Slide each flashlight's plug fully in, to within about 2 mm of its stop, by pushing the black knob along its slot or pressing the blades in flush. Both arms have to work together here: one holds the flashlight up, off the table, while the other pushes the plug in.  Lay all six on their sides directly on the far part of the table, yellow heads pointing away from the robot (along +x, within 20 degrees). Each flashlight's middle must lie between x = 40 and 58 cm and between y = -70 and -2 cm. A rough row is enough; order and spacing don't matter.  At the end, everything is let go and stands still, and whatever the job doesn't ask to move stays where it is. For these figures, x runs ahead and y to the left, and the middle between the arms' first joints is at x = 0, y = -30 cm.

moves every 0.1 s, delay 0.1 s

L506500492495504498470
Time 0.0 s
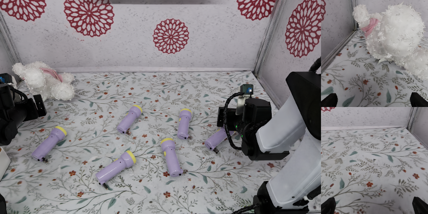C540 R565625396507535593600499493094 L388618395473536589595493531094

L513501484489508496470
L520500474480514495485
L524500469473519494500
L526504467466523496500
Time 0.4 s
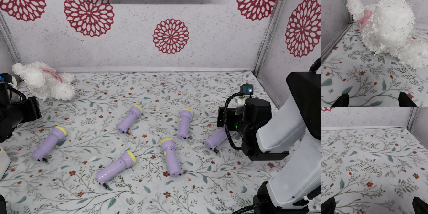C540 R565625396507535593600499493094 L391617390481546587597492525065

L529511464462526497500
L531518458458527499500
L531520454457528501500
L530518452458528504500
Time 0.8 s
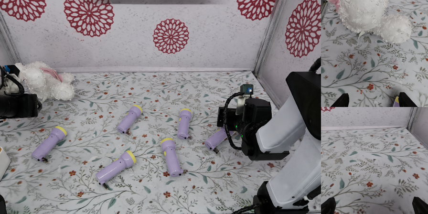C540 R565625396507535593600499493094 L398615384500570571600495506065

L530518451459528507500
L531520450462528509500
L528520451465526511500
L518523462472520510500
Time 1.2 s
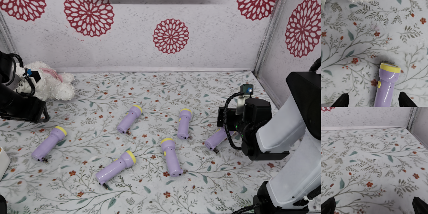C540 R565625396507535593600499493094 L407619375510591540598498480065

L510524473479514509500
L502515484488508506500
L499506491494504504500
L499499495497503502500
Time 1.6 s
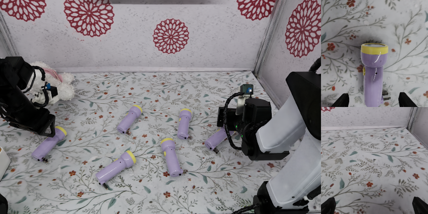C540 R565625396507535593600499493094 L411626368508598520595499467065

L500499495497502501500
L500499495497502501500
L500499495498502501500
L501498497
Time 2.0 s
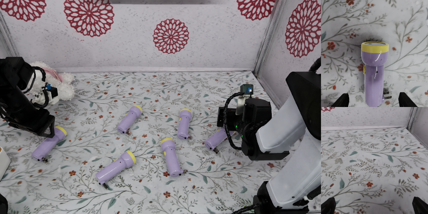C540 R565625396507535593600499493094 L411626368507598519594499466065

L501498499
L501498500
L500498501
hold
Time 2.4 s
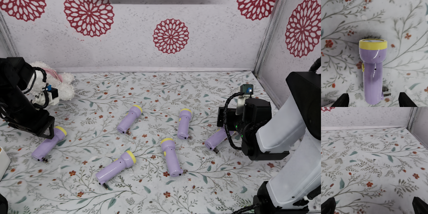C540 R565625396507535593600499493094 L411626367507598518594499465065

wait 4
L498508496
L496516491
L496528491
L497535492
L498530500
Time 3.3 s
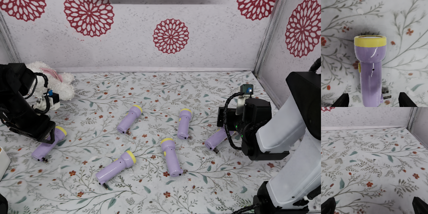C540 R565625396507535593600499493094 L411630365507598516593499464065

L499527505
L499523506
L499521504
L499515501
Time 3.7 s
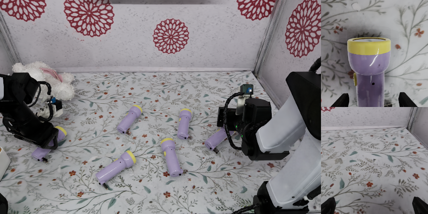C540 R565625396507535593600499493094 L411637366507598518593500464065

L499511499
L499509497
L498509495
L498509494
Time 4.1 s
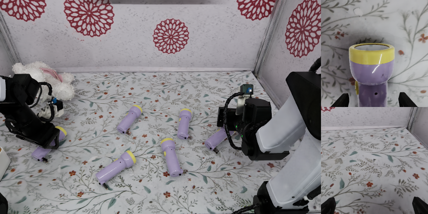C540 R565625396507535593600499493094 L411638367507598520593500464065

L498509493497498500500
L499507494
L499504496
L499502498
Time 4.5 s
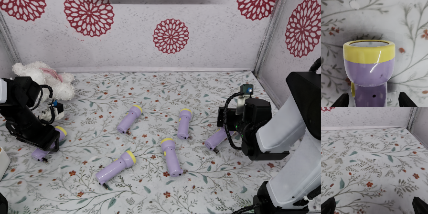C540 R565625396507535593600499493094 L411640366507598518593500464065

hold
hold
hold
hold
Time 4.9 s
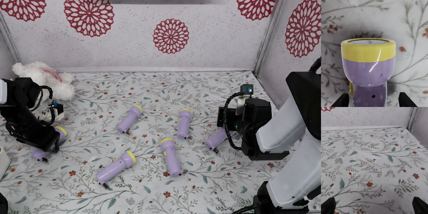C540 R565625396507535593600499493094 L411640366507598517593500464065

R491498497500498500460 L500499500500500500460
R482497493500496500460 L500499500500500500460
R468495487501493501460 L500499500500500500460
R458493483501491502464 L500499500500500500465
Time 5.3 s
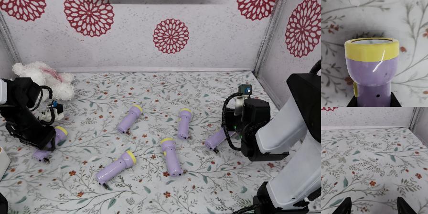C540 R561624395504535594600498496051 L411640366507598517594500465036

R454493480501489502474 L500499500500500500465
R455493480501489502491 L500500500500500500465
R457495480500489502500 L503485501
R457497480499488502500 L506471502
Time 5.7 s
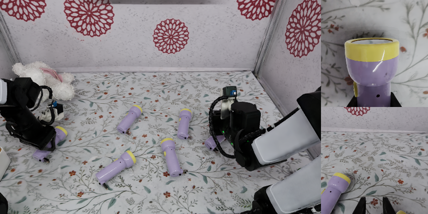C540 R545620389488531594599500512021 L411640366507598517594500465036

R457497480499487502500 L521452507498491499490
R456497480499486502500 L535437513498481499490
R456497480499486502500 L549444515496471498490
R455497480499485502500 L553460509493463497490
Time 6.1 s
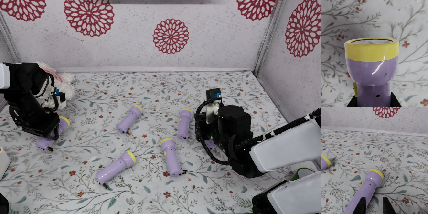C540 R529618382470530591595502531021 L418628370506598516596499473036

R455494481500485502500 L550481502488458496490
R454491482501485502500 L548494501486456496490
R452488483501485503500 L547496504488455495490
R449485485502486504500 L548493508491454495490
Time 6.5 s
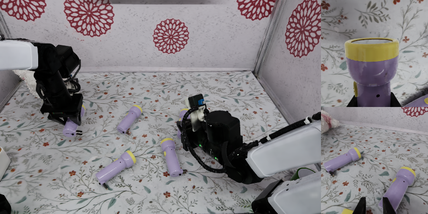C540 R514618373453531583587503548021 L435621374506599510599493508036

R447486490502487504500 L551491510493454493490
R447488493501488503500 L554491511493455492490
R451489505502490504500 L557492511494457492490
R453488514503491505500 L558492510494460492490
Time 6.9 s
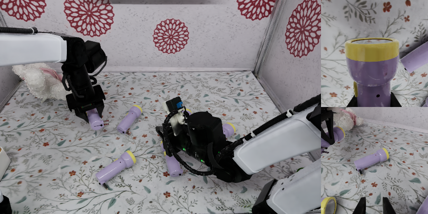C540 R497618368440532573578504562021 L451620379509599506587489548036

R463491518503494505500 L551493508495467493490
R470491516504495505500 L542494505496473494490
R481488510504496505500 L524495501497482496490
R487488507504497505500 L512496499498489498490
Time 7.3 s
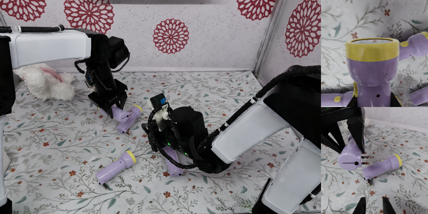C540 R487619372436531570575506566021 L467619384514599507566485574036

R491487504504498504500 L506497498498495499490
R492489503503499503500 L505497498
R493490503503499503500 L505497499
R494491504503499503500 L505497499
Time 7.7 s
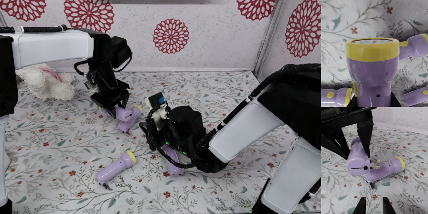C540 R486618372435530570574506567021 L467619383514599507562486577036

R495493503502499502500 L504498499
R497496501 L503499498
R498497500 L502500498
hold
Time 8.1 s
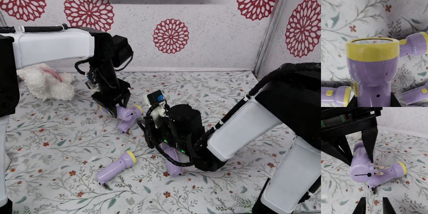C540 R485616373433527570573507568021 L468618383514599506562486577036

hold
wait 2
R499498499501501498500 L508500494500503500490
R497496499502501497500 L516500488500505501490
R499496499502502497500 L515500489500505500490
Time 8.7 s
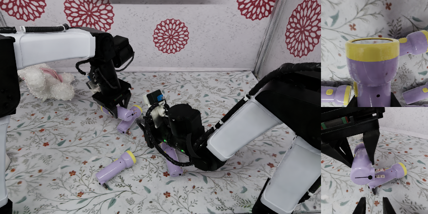C540 R484616373433527569573506568020 L470618382514599506563486576036

R500498499501502498500 L509500494
R503499500
R504500501 L496500502
R503500501 L496500503
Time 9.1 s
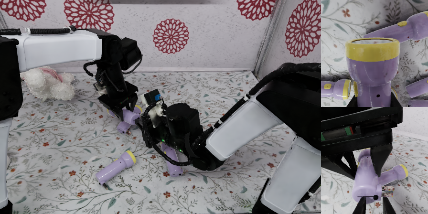C540 R483615373433527569573505569020 L474618379515599505567486573036

R503500500 L496500503
R503499500 L496500502
R502499500 L497500502
L498501501
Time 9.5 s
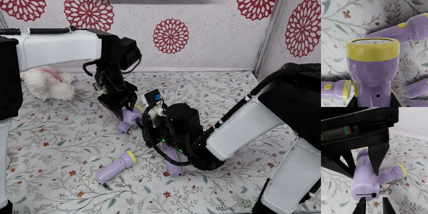C540 R484615373434527570574504567020 L474618380515599505567486573036

hold
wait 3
R499501499 L506501494501502501490
R499501499 L513500488501505501490
L514501487501505501490
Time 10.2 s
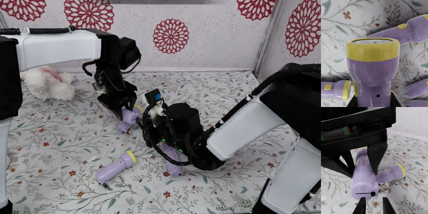C540 R484615373435527571574504567020 L473618380515599505567486573036

L513501487500505501490
L509501491500503500490
L508500491
R500500500500500500486 L509500491499503500490
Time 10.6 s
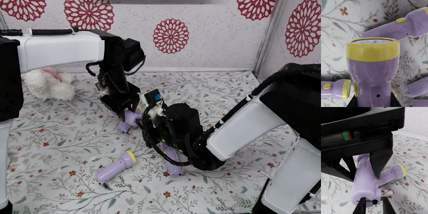C540 R484615373435527571574504567020 L475618379514599506569486571036

R500500500500500500486 L509500490499503500490
R495500495500499500494 L506500495499502500490
R489500490500498500500 L504500500499500499490
R484499486499497501500 L502500505499499499490
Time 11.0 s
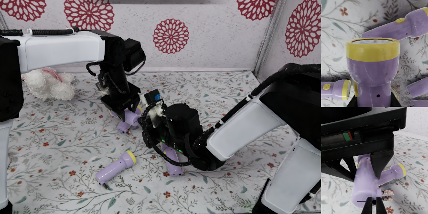C540 R484615372435527571574503567005 L475618378513599506569487571036

R481499484499496501500 L502500511499498498490
R478498483499495502507 L507499512
R477498483499494502500 L508498513501498498490
R477498482499494502500 L508498513502499498490
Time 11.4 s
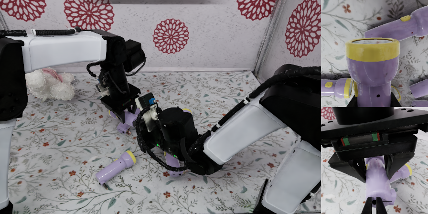C540 R480615369435527571574503567005 L475619378512599502569490572036

R474498480499493502500 L512497516504499497490
R476498481499492502500 L513496518505499496490
R478497484499491503500 L515495520507498495490
R480496485499490503500 L517494521508498493490
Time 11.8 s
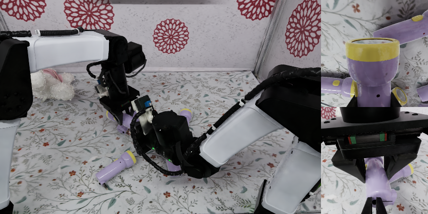C540 R479615367437528573576502565005 L474620376508600497569497572036

R480496485499489503500 L517494521509498493490
R480496485499489503500 L517494521509498493490
R480496485499489503500 L517494521509498493490
R480496485499490503500 L517494521509498493490
R481496485499490503500 L517494521509498493490
R495495483499495501540 L508497511504499497490
R509495482500500500540 L500499501500500500490
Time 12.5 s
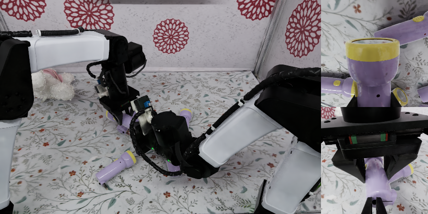C540 R478615367437528573576502565014 L474620376508600497569497572036

R532495481497503498540
R559500488495509496521 L494502493497500503490
R566511505486518490512 L482503503498505504490
R563522520478525484500 L470503513500510506490
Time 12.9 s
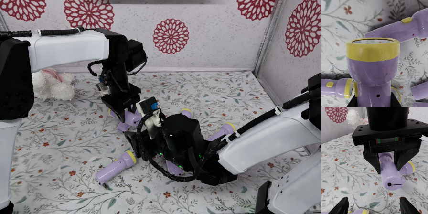C540 R484609359434526570574504567063 L475619379510599500569493572036

R556534528470529480500 L451504529503520509490
R553538528465530478500 L438505539505530512490
R553538524463530480500 L434506544508538513490
R554539520462530481500 L435506544510544514490
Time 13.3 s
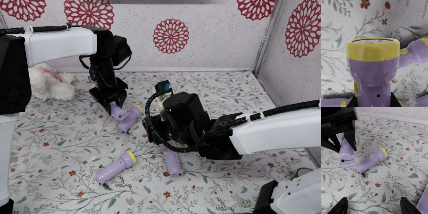C540 R496610369456549575588508546064 L461620389506600504578493562036

R554539515461530483500 L442518541511546512490
R553537511460529486500 L447531540511546511490
R551534509459528489500 L463545526508539509490
R551533508459528492500 L478549518507531507490
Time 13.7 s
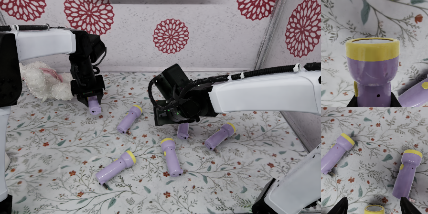C540 R507616380485577563598506516064 L440625401500599513595496530036

R549535506460526495500 L494543511506522505490
R547537503461524497500 L503537508505515503490
R537538496468518498500 L504526507504509502490
R526537491475513498500 L503520505503506501490
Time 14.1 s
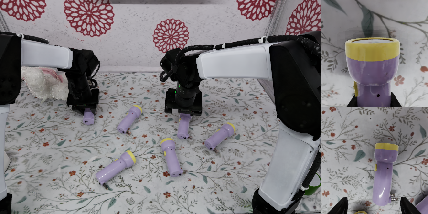C540 R519624390501593536599504488064 L436638404499599517599499512036

R517527486483508498500 L503514501501505501490
R510515487489504498500 L502510497500504502490
R510506490493503499500 L502510496499504502490
R510503493495503498500 L501510496499503502490
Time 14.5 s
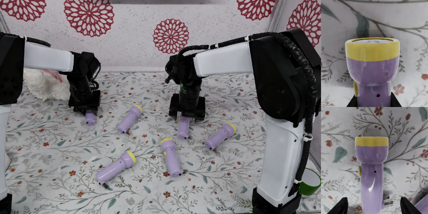C540 R522631389503597522598501481064 L436640406499598519599499510036

R510504493495503498500 L501510496499503502490
R510503493495503498500 L501510496499503502490
R508503494496502498500 L501510496499503502490
R507503496497502498500 L501509496
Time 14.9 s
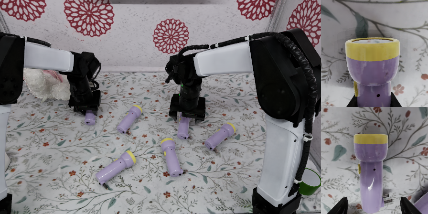C540 R522631388504598521598501481064 L436640406499598519600499509036

R505503497 L500509496
R503502499 L500509496
R501502500 L500509496
L500509496
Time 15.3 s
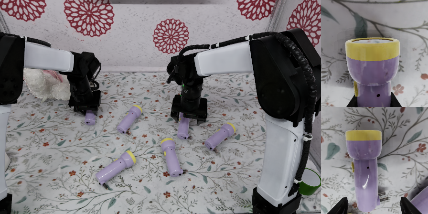C540 R523632387505598518598499479064 L436640406499598519600499508036

L500509496
L500509496
L500509496
R495503505 L500499498500500501529
R489507510501498500500 L499489500500500500529
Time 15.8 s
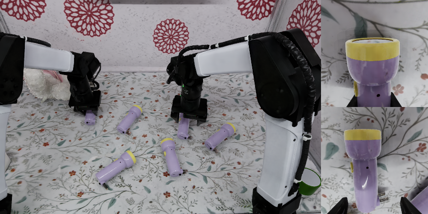C540 R524632387505598518598499479064 L436640406499598520600499508037

R491516511 L499489500500500500526
R495523509 L500490499
R498523506 L501490499
R499521504 L501489499
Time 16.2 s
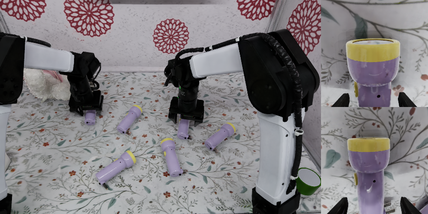C540 R522637390505598518598499479064 L436640406499598520600499508064

R501516501 L500490499
R500510500 L500490499
R500506498 L500491500
R501506497 L500493499
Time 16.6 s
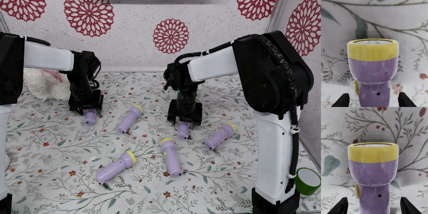C540 R521640391505598519598499479064 L436639406499598520600499508064

R502506496 L500495499
R502506496 L500495499
R502505496 L501495500
R501502498 L501495501
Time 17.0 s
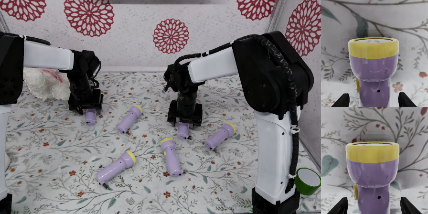C540 R521641391505598518598499479064 L436639406499598519600500508064

L501495502
L501496502
L501497502
L501498501
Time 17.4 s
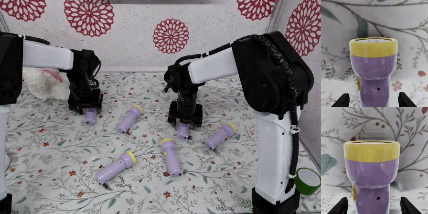C540 R522641391505598518598499480064 L436638406499598519600499508064

hold
hold
hold
R500500500500501500460 L500484498
R500500500500501500460 L500468496
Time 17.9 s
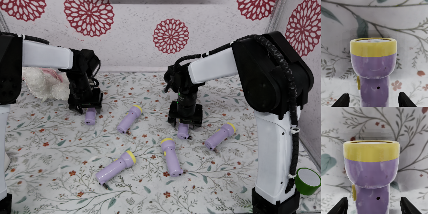C540 R522641391505598518598499480055 L436638406499598519600499508064

R500500500500501500460 L507449486507508504500
R500500500500500500466 L515438476513516508500
R500500500500500500465 L525452462519524512500
R500500500500500500465 L531474454522528514500
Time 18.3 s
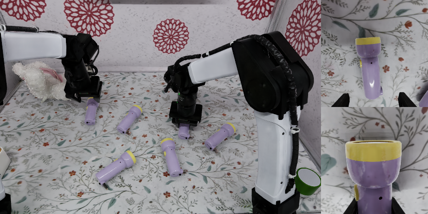C540 R522641391505598518598499480036 L440620403499595531600501499064

R498485499 L531498457525528513500
R495471498 L532505467528528510500
R486455495496510501490 L534501476533526504500
R476441493494520503490 L538494480537526499500
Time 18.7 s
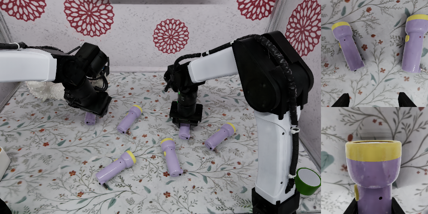C540 R522639390506599516598497479036 L451617383502587550594516468064

R468444489491529506490 L542489479538526493460
R468461478485534507490 L545486478538525488460
R471482467480536507490 L550483474535524482475
R470490464479536507490 L553480469533524477495
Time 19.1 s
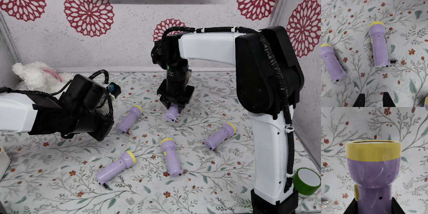C540 R511622391503599513590503456036 L462618371524567570581526448024

R470490467483530507490 L562480473529522472500
R471488473488525507490 L567480478525521469500
R481490481492517505490 L560482498518515473500
R489493487494511504490 L547484512513510478500
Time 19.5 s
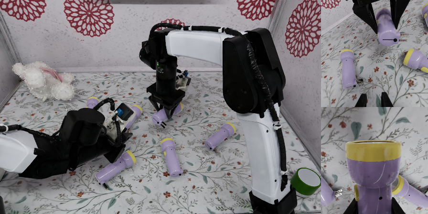C540 R503621384500600499575499434036 L479619361552543574571526435021

R494495492495506503490 L529481513509505483500
R496496495496503502490 L518478510507503487500
R496496496497502502490 L510481506506502490500
R496495496498501502490 L505490504504501494500
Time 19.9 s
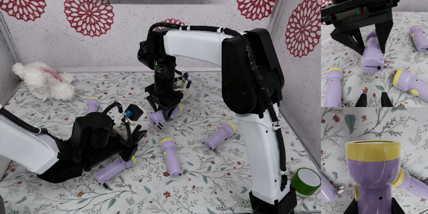C540 R502620382499600496570498429036 L488617364561531573570522432021

R497496497 L503495503502501496500
R498497498 L502499503
R499497499 L501501502
R499498499 L501502501
